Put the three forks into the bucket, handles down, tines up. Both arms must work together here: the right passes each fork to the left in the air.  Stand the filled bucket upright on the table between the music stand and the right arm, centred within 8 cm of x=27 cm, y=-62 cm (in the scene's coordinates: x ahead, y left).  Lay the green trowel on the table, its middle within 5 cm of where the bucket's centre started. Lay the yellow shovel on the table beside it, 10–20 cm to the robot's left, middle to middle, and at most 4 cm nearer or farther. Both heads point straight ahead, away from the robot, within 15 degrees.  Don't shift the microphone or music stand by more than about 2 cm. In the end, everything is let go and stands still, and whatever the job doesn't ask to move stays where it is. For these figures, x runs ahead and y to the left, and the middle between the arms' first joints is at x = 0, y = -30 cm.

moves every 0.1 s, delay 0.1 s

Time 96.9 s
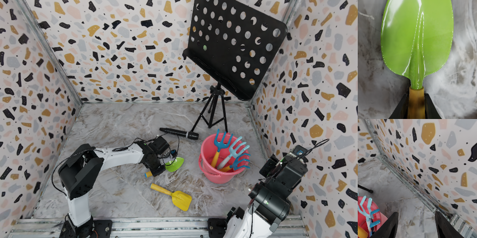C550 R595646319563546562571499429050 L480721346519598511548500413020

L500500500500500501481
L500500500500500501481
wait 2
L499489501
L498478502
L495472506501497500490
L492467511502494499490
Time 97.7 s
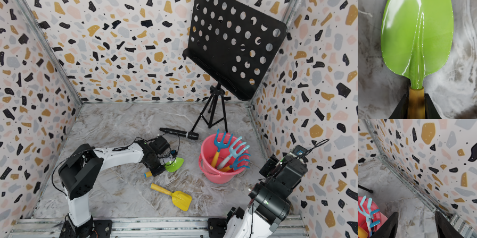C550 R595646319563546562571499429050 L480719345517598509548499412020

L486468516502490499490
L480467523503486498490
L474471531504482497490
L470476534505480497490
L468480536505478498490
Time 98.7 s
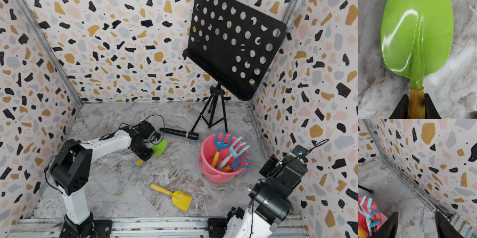C550 R595646319563546562571499429050 L461713363512598514580499439020

L466492537504477500490
L466494537503476500490
L466494537503476500490
L465493536503476500490
L465493535503476501490
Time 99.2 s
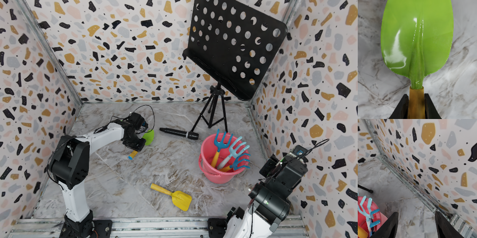C550 R595646319563546562571499429050 L449713375508598518593499464020

L464493536503476501490
L464494535503476501490
L463494534502477501490
L473494523502483501490
L476496520502485501490
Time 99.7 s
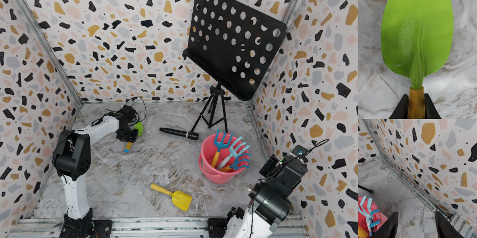C550 R595646319563546562571499429050 L437713388502598520599500489020

L478499517502486501490
L481498517502488501490
L481500517503489502490
L483501515503490502490
L486499513503492502490
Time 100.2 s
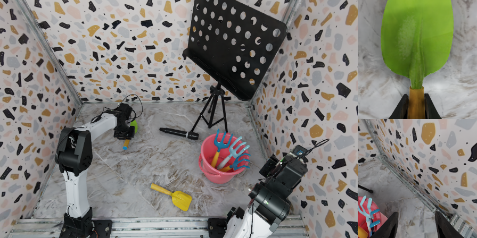C550 R595646319563546562571499429050 L433716391500598518600500500020

L488500512504494501490
L490500511504495501490
L491500511505496501490
L492503509504496501490
L491506507503497502490
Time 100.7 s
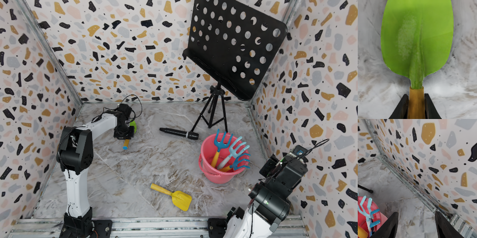C550 R595646319563546562571499429050 L432718393500598519600500503020

L491507505502497502490
L491507504502497502490
L491504505502497502490
L491501505503497502490
L491500505503497502490
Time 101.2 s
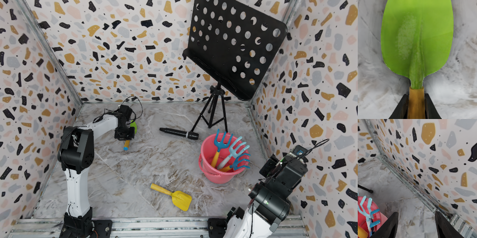C550 R595646319563546562571499429050 L432720393499598519600500503020

L491499504503497502490
L491499504502497501490
L491499503502497501490
L491499502501497501490
L494499501
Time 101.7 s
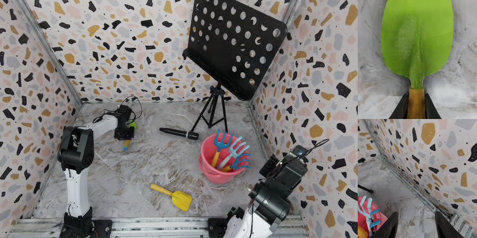C550 R595646319563546562571499429050 L431721394499598521600500505020

L496498500
L498498499
L499498499
L499498499
L500498499
L500498499
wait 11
L500498501501500500531
L500498501501500500531
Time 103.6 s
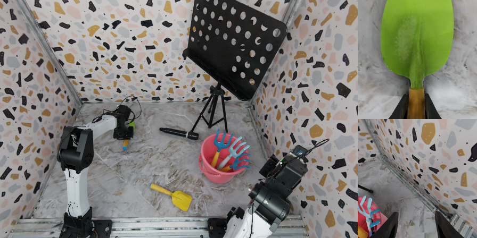C550 R595646319563546562571499429050 L430721394498598521600501506022

L500499501501500500526
L501498502
L501499502
L501499502
L501500502
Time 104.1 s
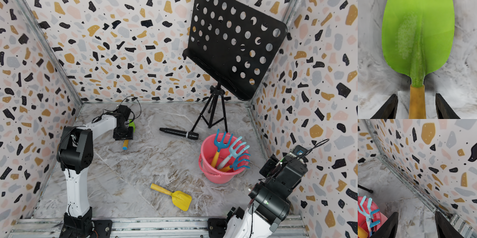C550 R595646319563546562571499429050 L430720393497598520600501506049

L501500502
L501500502
L501490498
L502479494500501500500
L505473488500504500500
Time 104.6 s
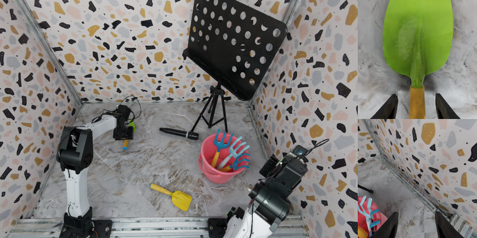C550 R595646319563546562571499429050 L430719394498598522600501506049

L508471483499507500500
L513478477497513501500
L517486471495518502500
L522496466494524502500
L525501464494527501500
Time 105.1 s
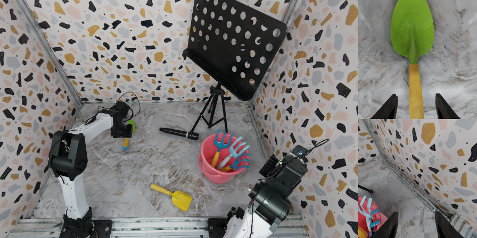C550 R595646319563546562571499429050 L433709387499597523600503495050

L526502464494529501500
L528501465495530500500
L529500466496531500500
L529500465496531499500
L529500466496531499500
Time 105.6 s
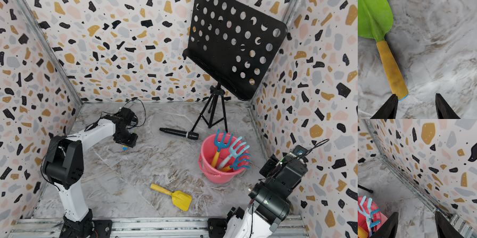C550 R595646319563546562571499429050 L441708375503598519592504462050

L529500466496531499500
L529501465496531499500
L529501464496531499500
L528501463496531499500
L528501463496531499500
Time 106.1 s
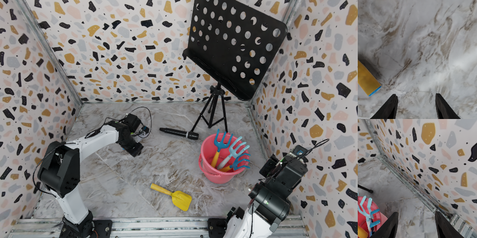C550 R595646319563546562571499429050 L450707363509598516574504432050

L527501463496531499500
L527501463496531498500
L527501462495531498500
L527501462495531498500
L527501461495531498500
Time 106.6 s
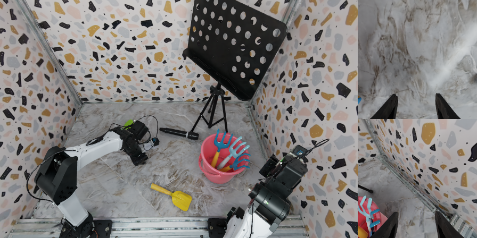C550 R595646319563546562571499429050 L459706352514598511545504411050

L526501461495531498500
L525501460496531498500
L525501460496531498500
L525501460496531498500
L526500460495530498500
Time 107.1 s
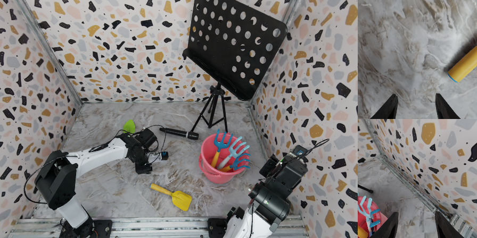C550 R595646319563546562571499429050 L469706340517598505511503401050

L524500461495529498500
L522500463495528498500
L516500473495521498500
L515499476495518498500
L515499478495517498500
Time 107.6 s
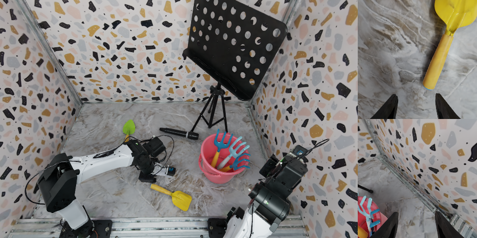C550 R595646319563546562571499429050 L476706330518598499482502402050

L514499480496515498500
L514499481496514498500
L513499483495512498500
L512499484495511498500
L511499487495508498500
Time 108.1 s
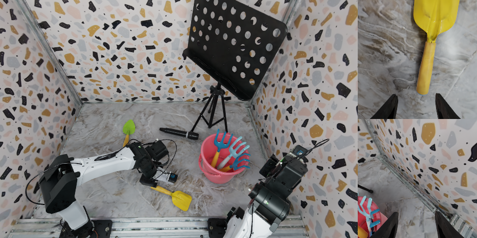C550 R595646319563546562571499429050 L478706326519598497469503405050

L511500487495508499500
L511500487495508499500
L510500488495508499500
L509502488495508499500
L509502488494508499500
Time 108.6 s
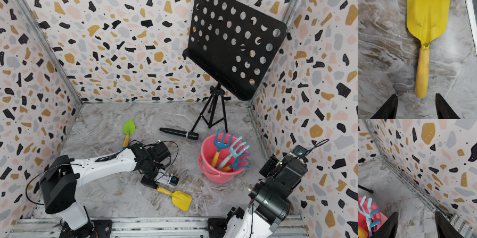C550 R595646319563546562571499429050 L480705324520598496464504407050

L508502488494506500500
L508502489494505500500
L506503490494504500500
L506504491494504500500
L505504492494504500500
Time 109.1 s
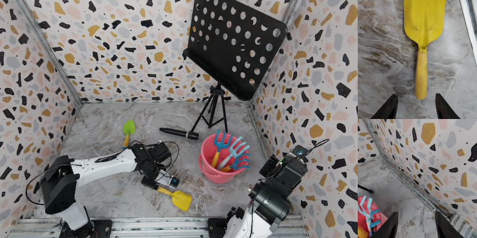C550 R595646319563546562571499429050 L481704323520598496462504408050

L505504491494504500500
L504504493495503500500
L503502495497502500500
L502501497
hold
